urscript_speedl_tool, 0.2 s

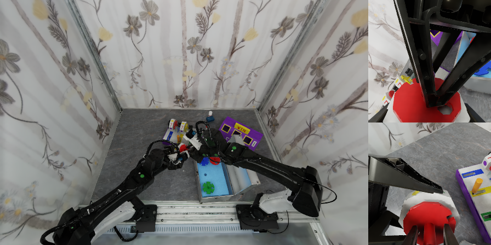R 22 660 363, -75 58 32, 48 15 86, 30. L -13 681 366, 66 33 67, 39 61 -69, 75. Camera 901, 1 77 63, 100 -1 0

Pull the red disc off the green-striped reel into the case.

speedl(in_tool([0.000, -0.002, 0.001, 0.00, 0.00, 0.00]), a=5) # right
rq_move(176) # right
speedl(in_tool([0.000, 0.000, 0.000, 0.00, 0.00, 0.00]), a=5) # left
rq_move(165) # left
